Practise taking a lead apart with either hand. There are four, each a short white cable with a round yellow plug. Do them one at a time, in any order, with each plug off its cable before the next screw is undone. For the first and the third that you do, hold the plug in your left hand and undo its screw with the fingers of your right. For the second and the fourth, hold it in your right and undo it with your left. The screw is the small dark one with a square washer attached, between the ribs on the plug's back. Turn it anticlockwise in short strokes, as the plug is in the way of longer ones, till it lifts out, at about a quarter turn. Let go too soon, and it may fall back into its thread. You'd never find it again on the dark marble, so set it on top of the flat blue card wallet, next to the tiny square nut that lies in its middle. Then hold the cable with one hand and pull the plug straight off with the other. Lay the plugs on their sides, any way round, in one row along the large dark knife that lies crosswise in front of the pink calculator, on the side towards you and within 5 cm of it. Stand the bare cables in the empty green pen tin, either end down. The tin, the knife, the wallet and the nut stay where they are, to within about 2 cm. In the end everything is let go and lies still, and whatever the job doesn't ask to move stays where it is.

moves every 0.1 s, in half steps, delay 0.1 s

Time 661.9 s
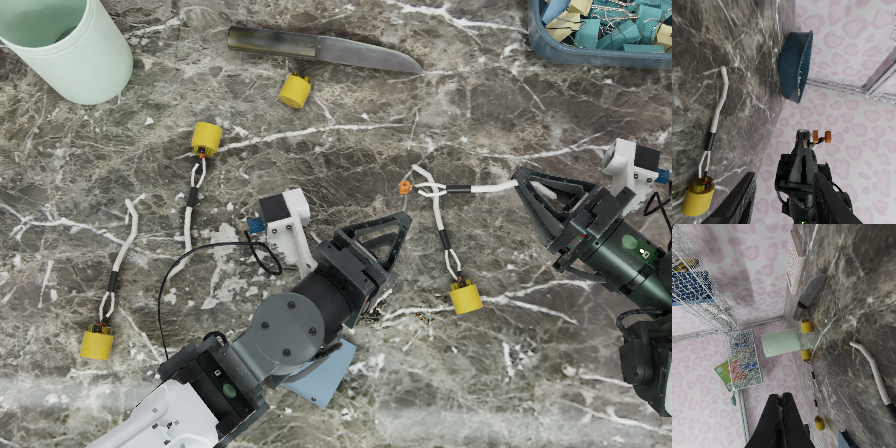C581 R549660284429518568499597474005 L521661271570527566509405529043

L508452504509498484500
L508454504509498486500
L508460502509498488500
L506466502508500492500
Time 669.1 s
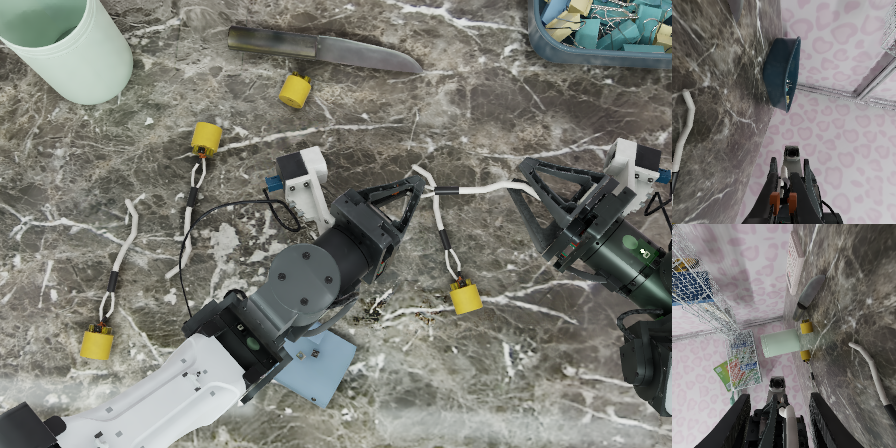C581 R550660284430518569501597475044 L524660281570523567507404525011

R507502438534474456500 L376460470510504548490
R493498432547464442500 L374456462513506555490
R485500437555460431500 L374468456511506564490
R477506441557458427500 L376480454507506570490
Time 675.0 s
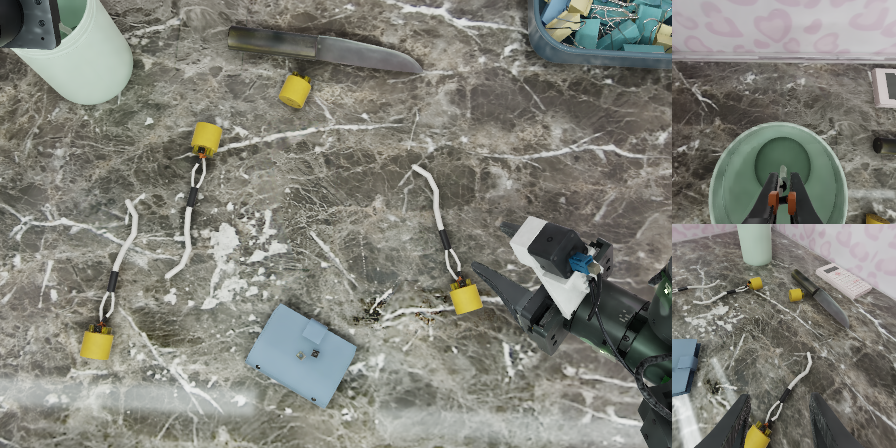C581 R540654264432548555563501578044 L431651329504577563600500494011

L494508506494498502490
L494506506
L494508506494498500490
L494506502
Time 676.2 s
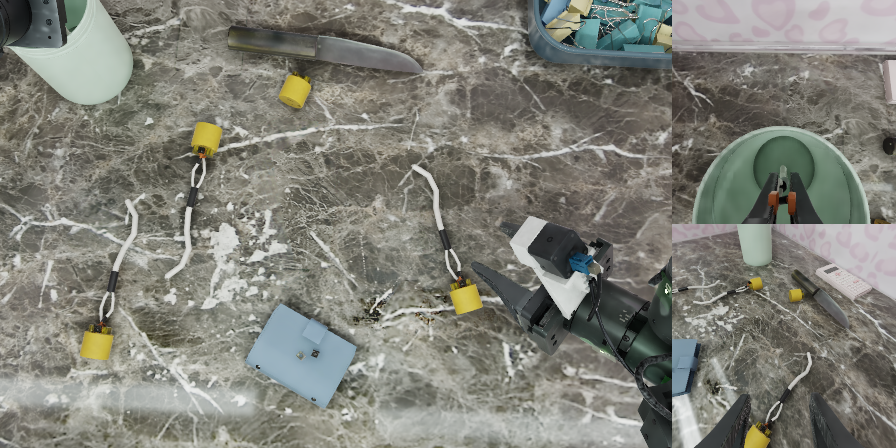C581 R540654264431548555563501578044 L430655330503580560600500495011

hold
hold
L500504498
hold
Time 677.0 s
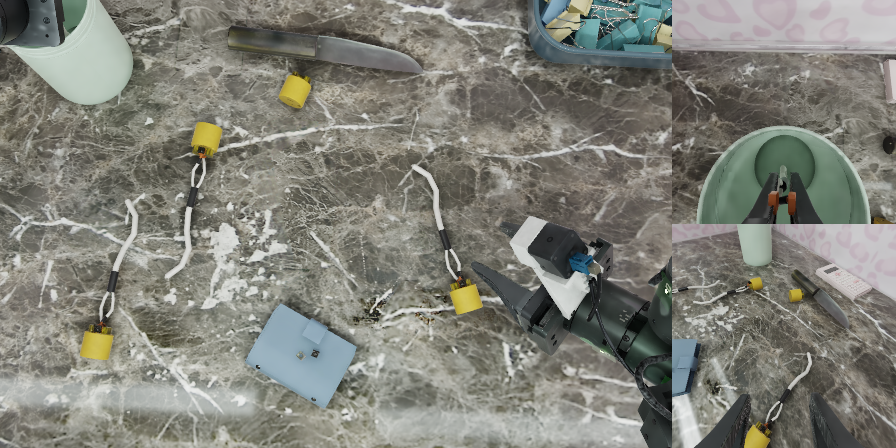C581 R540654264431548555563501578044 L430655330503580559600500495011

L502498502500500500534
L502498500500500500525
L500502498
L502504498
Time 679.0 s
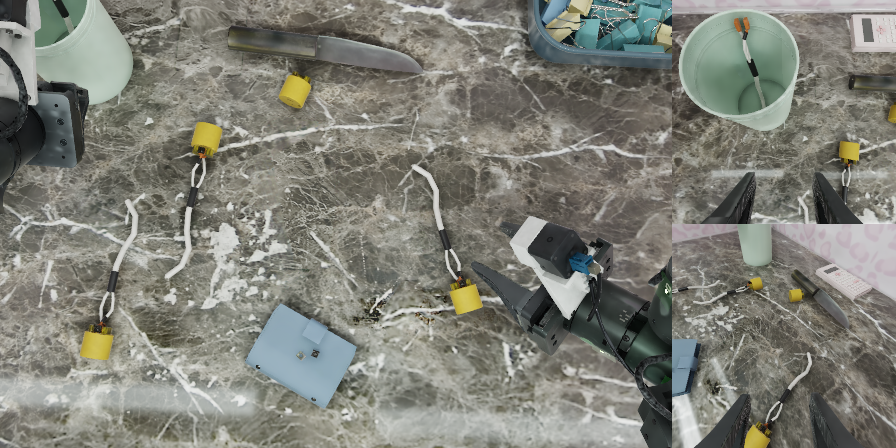C581 R540654264431548555563501578044 L439652301507580560600499490043

L547518472524504499500
L547520474524504499500
L547518478524504497500
L549518478524504497500
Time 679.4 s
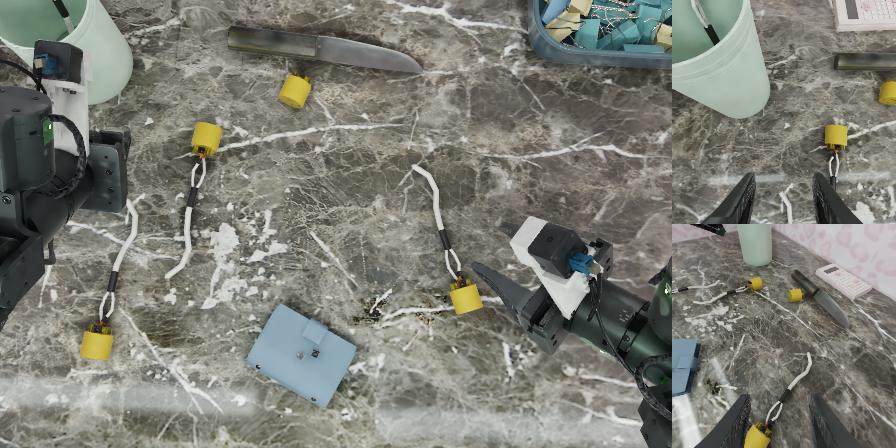C581 R540654264431548555563501578044 L446661294509578562599499486043

L547520480524504495500
L547520478524504495500
L545518480522504495500
L539512482520502497500
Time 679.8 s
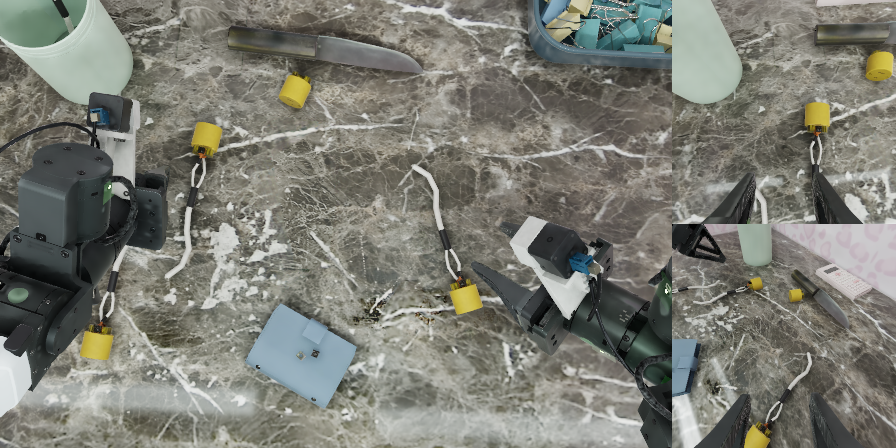C581 R540654264431548555563501578044 L454671287512576564598499482043

L533506488520502497500
L528506491516502497500
L520506493514500497500
L516508493510500498500
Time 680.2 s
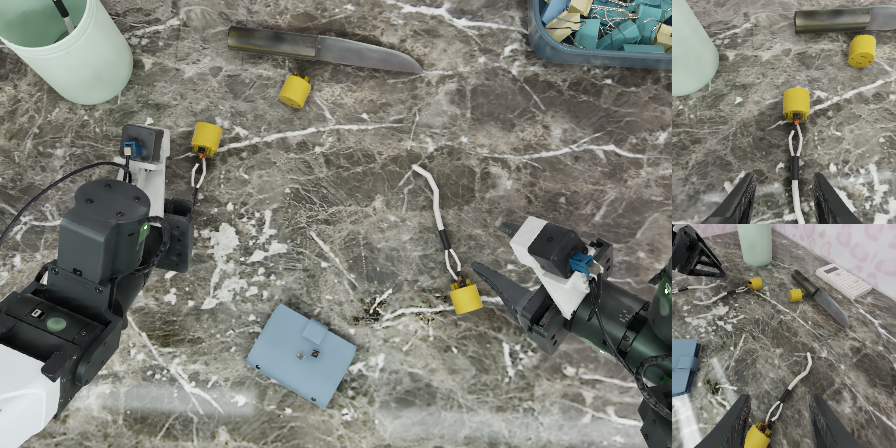C581 R540654264431548555563501578044 L459675284515573566598499479043

L510512492506500500500
L508514490
L505514488502502502500
L505512488
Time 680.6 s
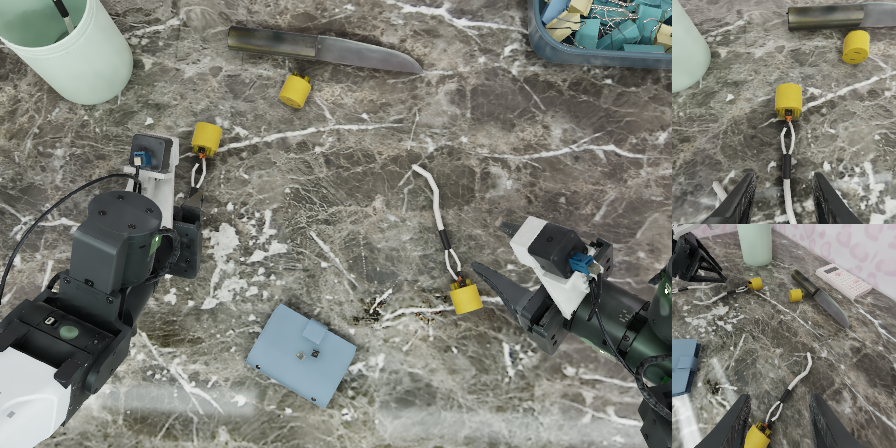C581 R540654264431548555563501578044 L461677283516573567598499478043

L505514488
L505514488502502502500
L504510490
L502504494
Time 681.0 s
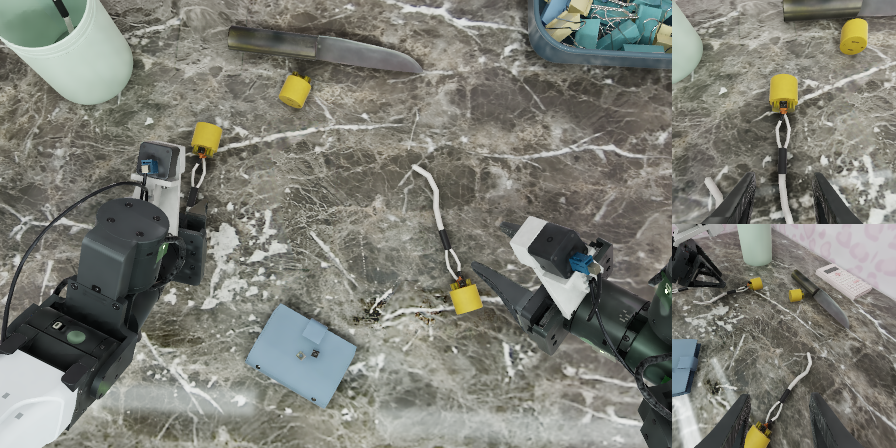C581 R540654264431548555563501578044 L462679281516573566597499477043

L502500496
L502500496
L500500496
hold
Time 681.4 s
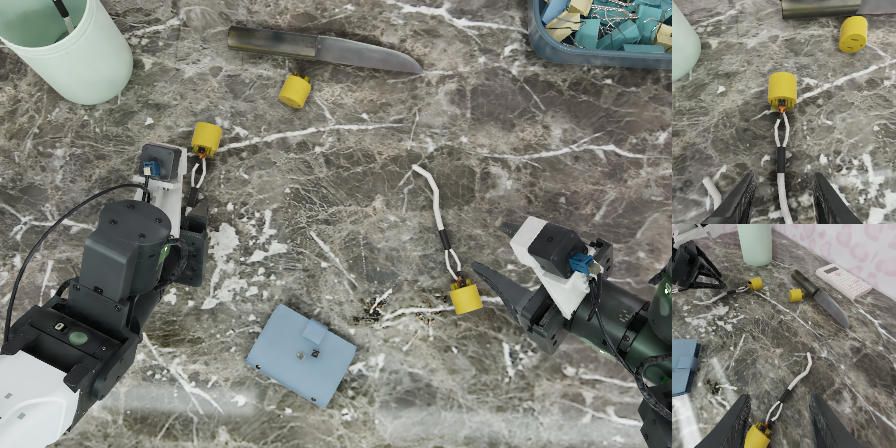C581 R540654264431548555563501578044 L462680281516573566597500477043

hold
L500494500
L502494500
L502496500
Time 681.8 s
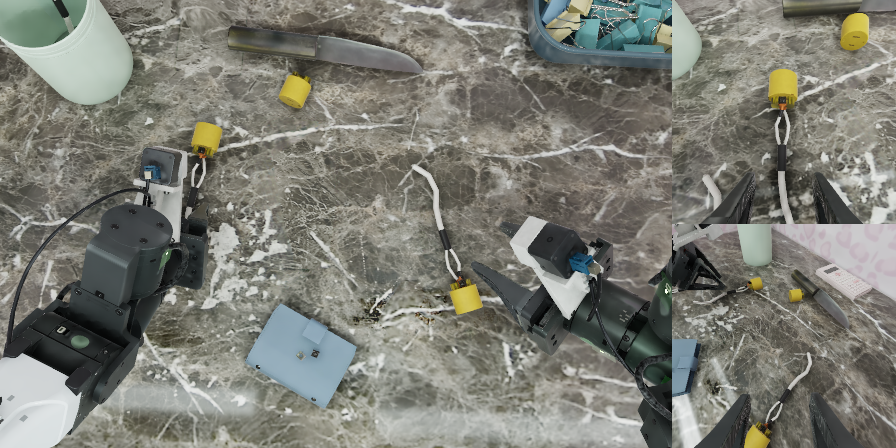C581 R540654264431548555563501578044 L462680280515573567597500477043

L500496500
L500496500
L500496500
L500496500
L500496500
L500496500
hold
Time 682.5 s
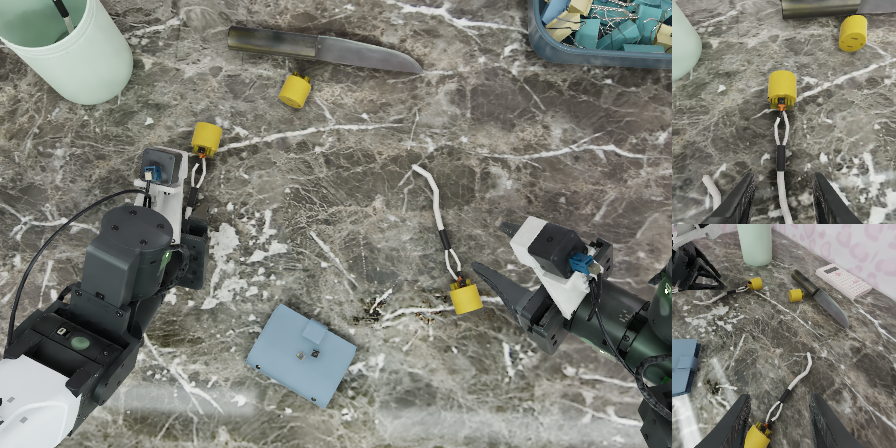C581 R540654264431548555563501578044 L462680280516572567597500477043

hold
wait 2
L500510506498500500492
L498520510500500500492
L501530516500500500495
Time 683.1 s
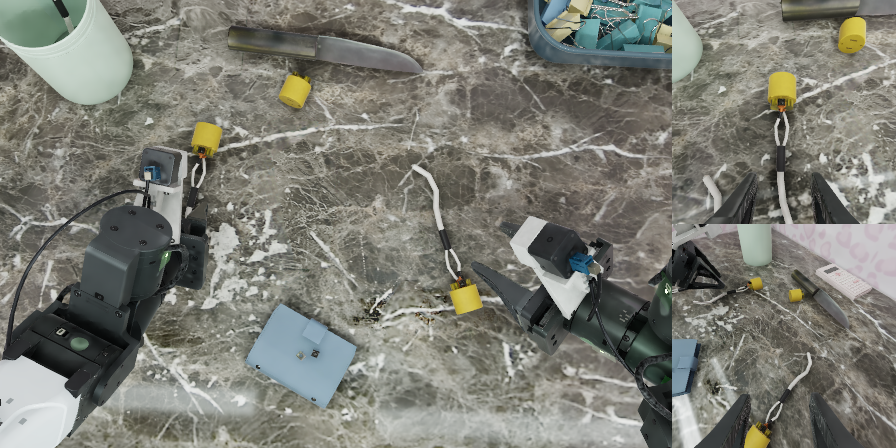C581 R540654264431548555563501578044 L462679281516572567597500477039

L501540520
L501542518
L499534518
L499526518
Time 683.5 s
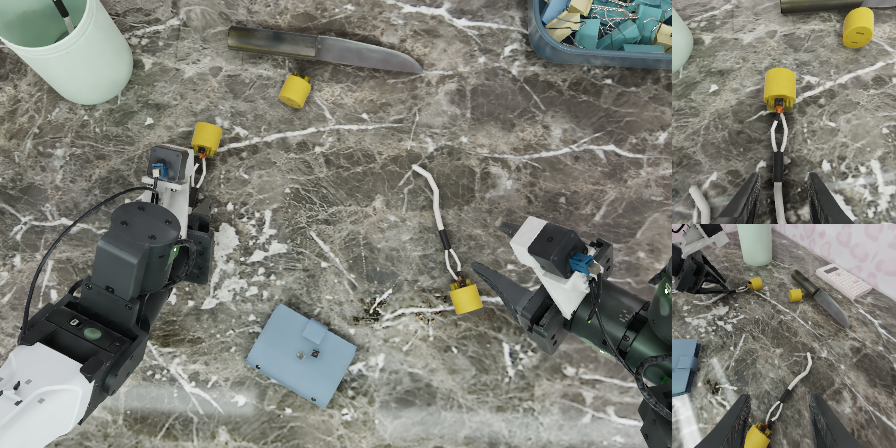C581 R540654264431548555563501578044 L463684282516572567597500477036

L499524516
L501526514
L503526514
L501526512
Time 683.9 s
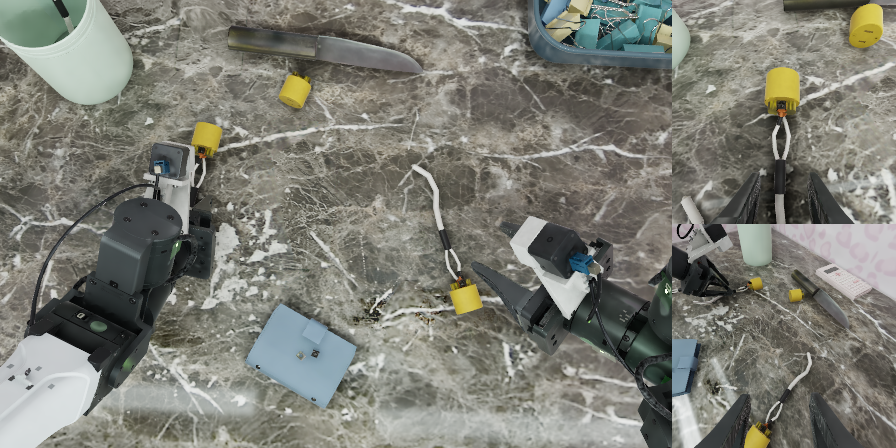C581 R540654264431548555563501578044 L463686284515572568598500478036

L500520510
L500514510
L500510508
L500512506
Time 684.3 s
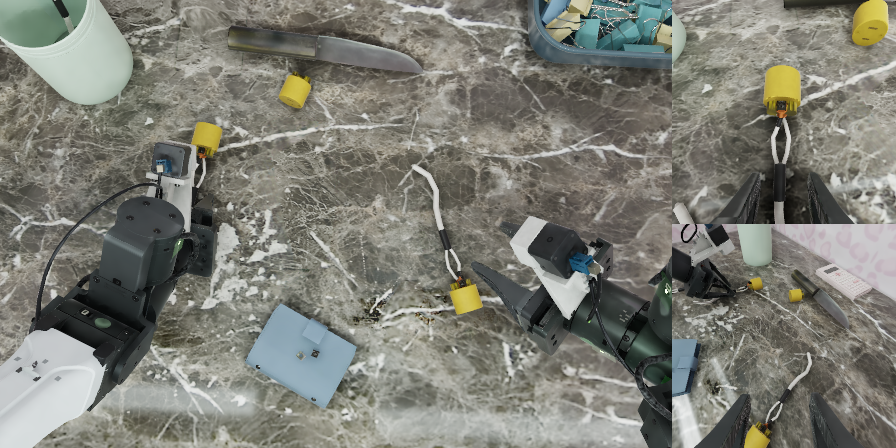C581 R540654264431548555563501578044 L463687284515572568598500478036

L500514506
L500514506
L500510506
L502502506
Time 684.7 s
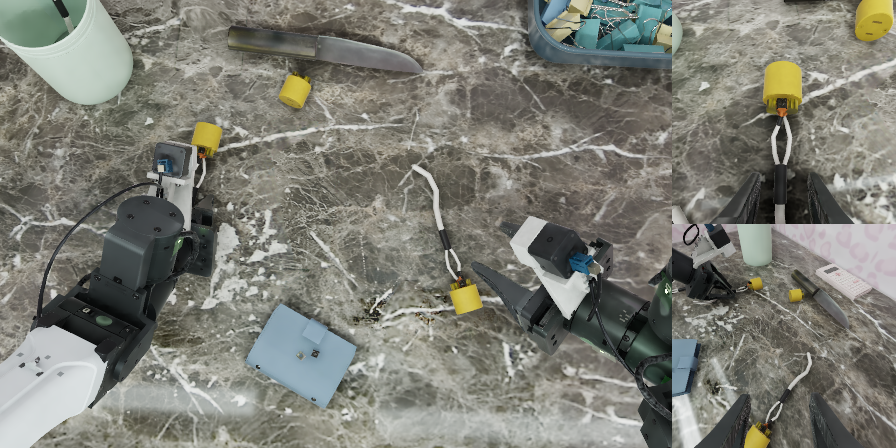C581 R540654264431548555563501578044 L463689284515573567597500477036

L502496506
L502494506
L502496504
hold
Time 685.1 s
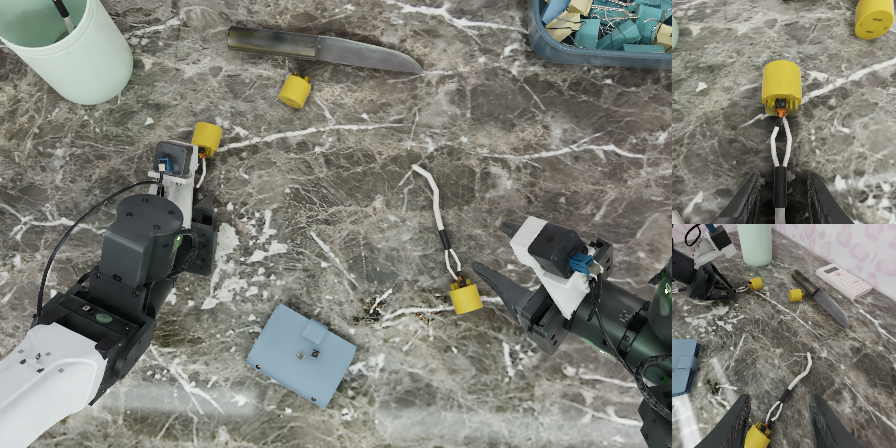C581 R540654264431548555563501578044 L463689285516572567597500477036

hold
hold
hold
R500500500500500500522 L500502500498500500464
R500500500500500500522 L500502500498500500464
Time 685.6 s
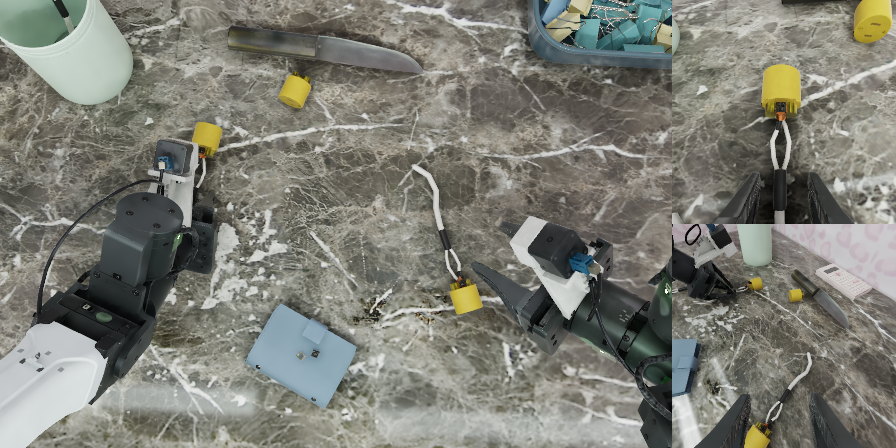C581 R540654264431548555563501578049 L463689285516572567597500477026

R500500500500500500512 L500502500498500500485
L498502498498500502493
L498502498498500502493
L498502498498500502493
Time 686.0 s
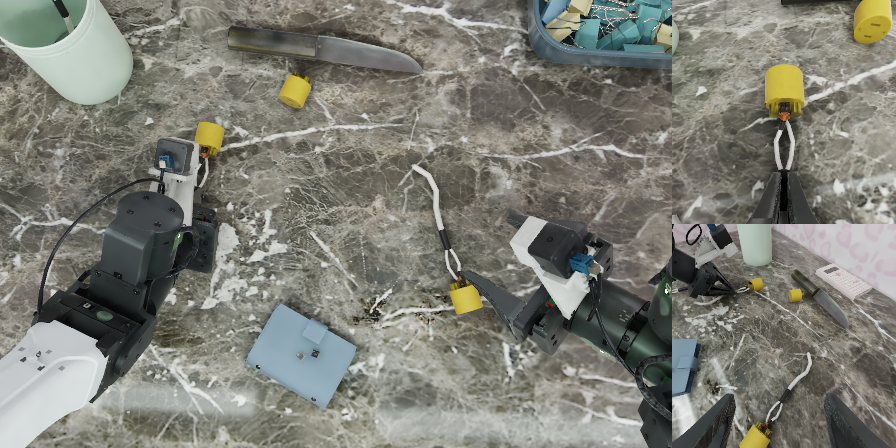C581 R540654264431548555563501578065 L463689286516572567597500476008

R496500498502498500500 L502494492496510502493
R494500498504496500500 L505488486494518504493
R486502497506490500500 L521462479498538506493
R478504495510484500500 L537436472502556506493
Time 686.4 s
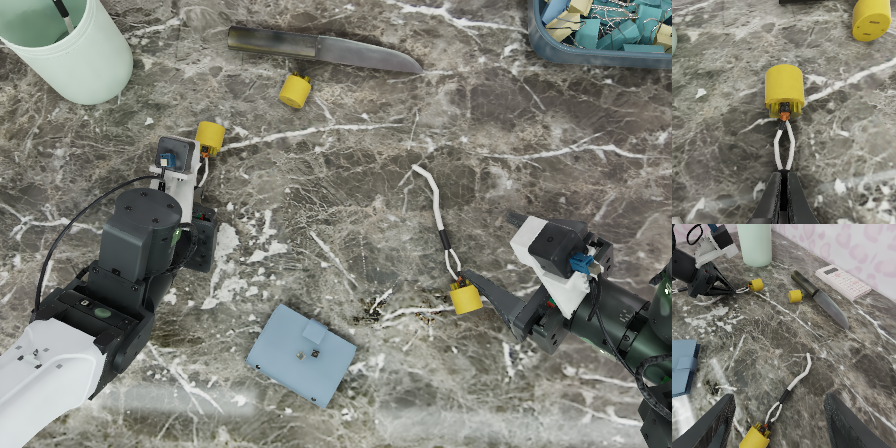C581 R540654264431548555562500578065 L463688285517573566596501473008

R470510493512480499500 L557420469510576506493
R468514492512478499500 L567412473518590503493
R465518490512476499500 L573426469518596503493
R467518490514476499500 L572440463518600505493
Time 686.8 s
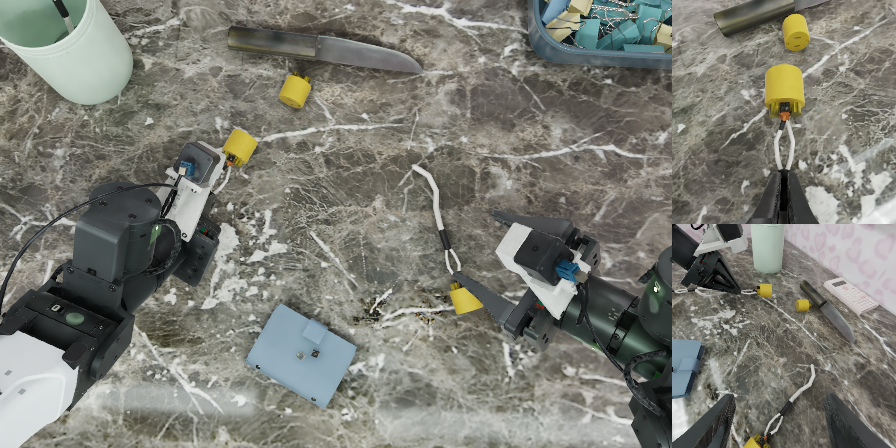C581 R536654264427544552555495583065 L470679282536572559582505443008

R467518490514476497500 L574452456516600505493
R467518490514476497500 L572454453518600503493
R465518490514476497500 L570460451516600501493
R467520490514476499500 L568472449514602503493
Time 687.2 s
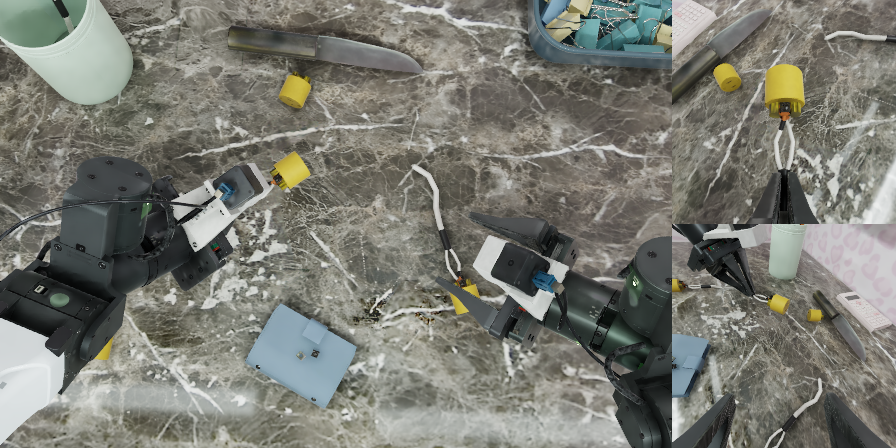C581 R531655264422542546546488588065 L480672278558570542548513413008

R467522490516476499500 L566482447510600504493
R467524488516476499500 L565486443508598504493
R467526488514476499500 L564484447508588502493
R469526487514478499500 L562484449506580500493
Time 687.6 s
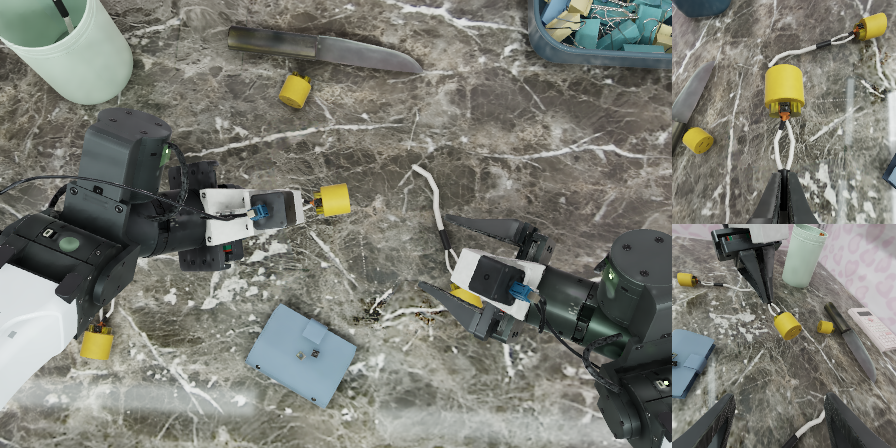C581 R527657263417539540536482592065 L489668277568570519505521402008

R475522489512482499500 L552488455504560498493
R481520489508486500500 L540490464500542496493
R490514490506490500500 L522494467496526496493
R494514490502494498500 L517494473494516496493
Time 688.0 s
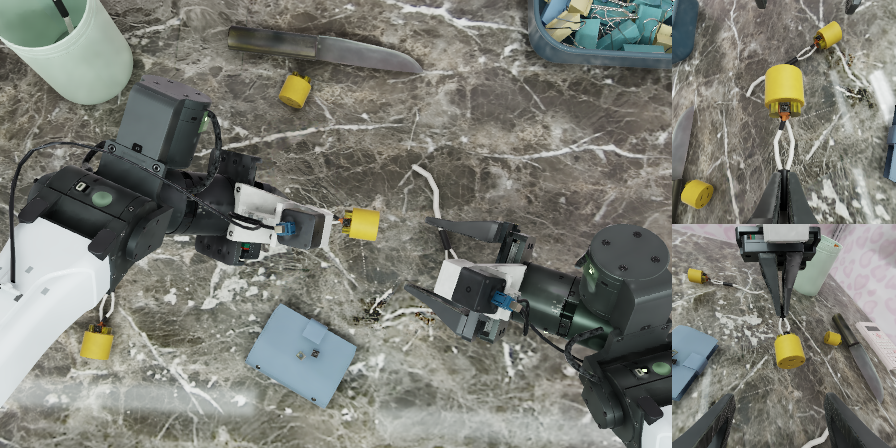C581 R523659263414536536529475593065 L495666275570571505479527406008

R495516488 L513494475494512494493
R495518488 L513496475492510494493
R498518490496496498500 L513496477492508494493
R498518490494498498500 L513496479492508492493
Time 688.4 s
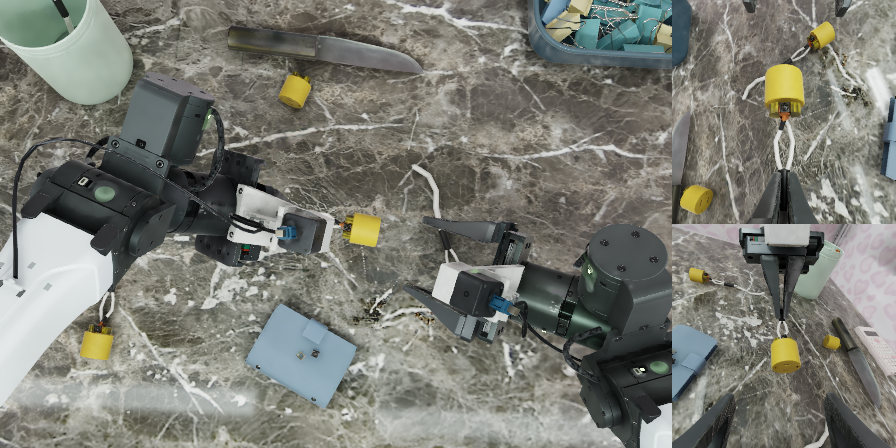C581 R523659263414536536527473592065 L496666274570572502476526407008

R500516492494498498500 L511494483494506494493
R500512492 L509496488496504496493
R500506496 L506496494
R500504496
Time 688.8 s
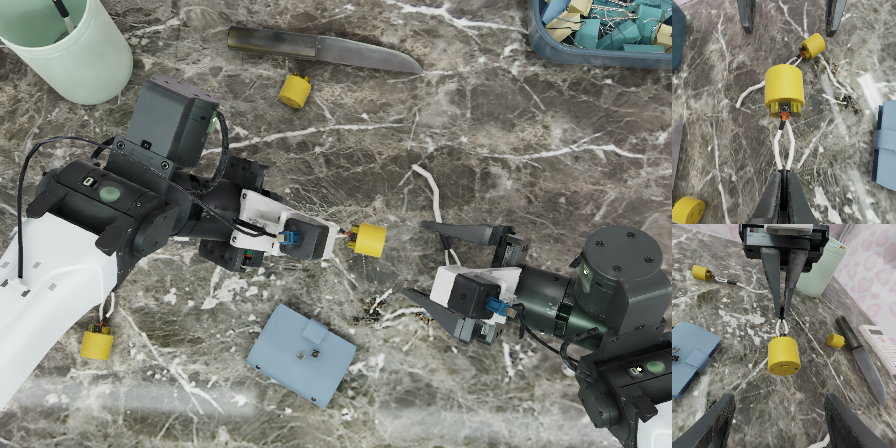C581 R523660262414537535526474593065 L497666272571570498474524407008

R500504498
hold
hold
hold
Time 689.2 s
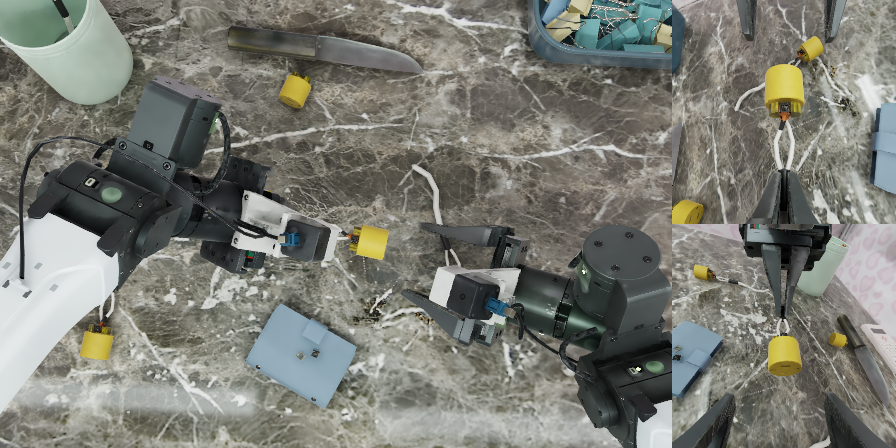C581 R523661262414537534526475593065 L497666271572570498474524407008

hold
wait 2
R494498504502498500500
R486500509500496500500
R475500515500494500500
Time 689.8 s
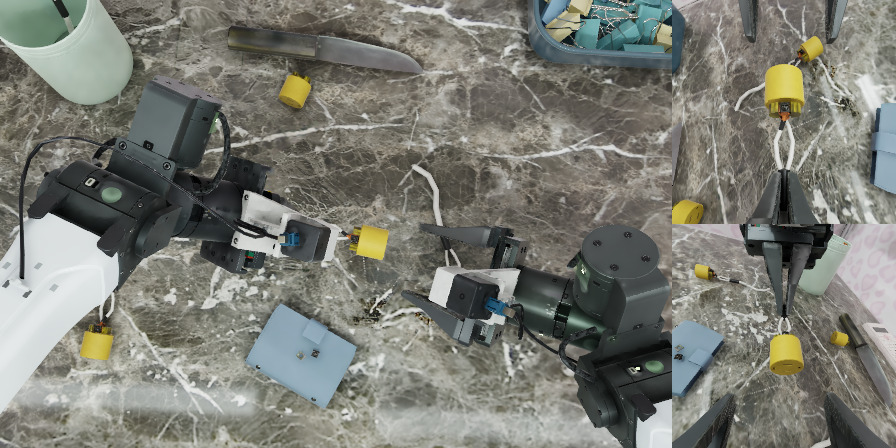C581 R523662261414538533526476594065 L497666271572570498474524407008

R467496522502492500500
R471490521506494500500
R475490521508498500500
R479490519508500500500
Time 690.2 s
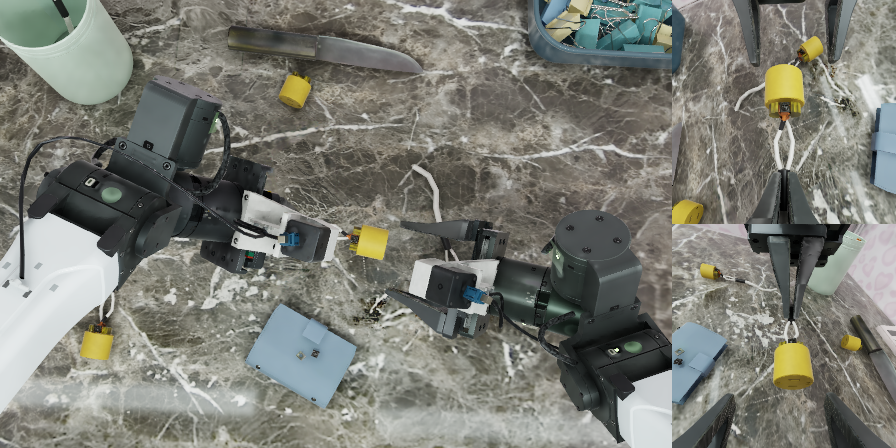C581 R518664262412539528521479595065 L497666271572570498474524407008

R479490523508500500500
R481490527508502500500
R487488527508504502500
R487490527508504502500
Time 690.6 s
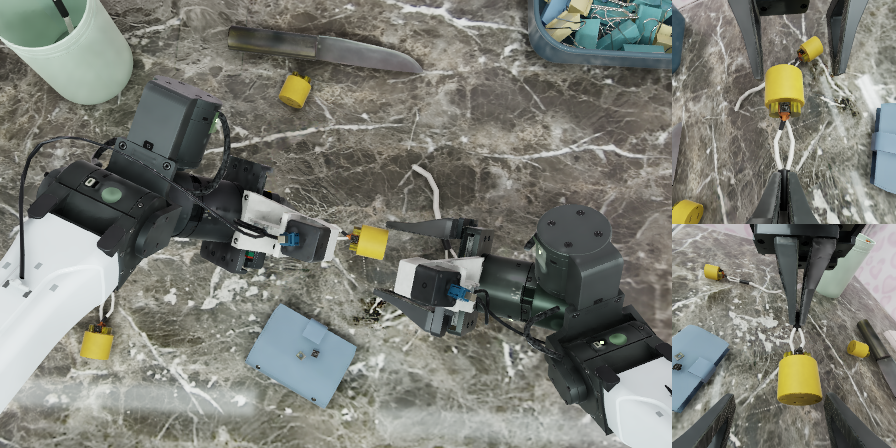C581 R515665262412540526518478596065 L497666271572570498474524407008

R485490527508506502500
R485490527508506502500
R489486525508506502500
R495484524506506502500
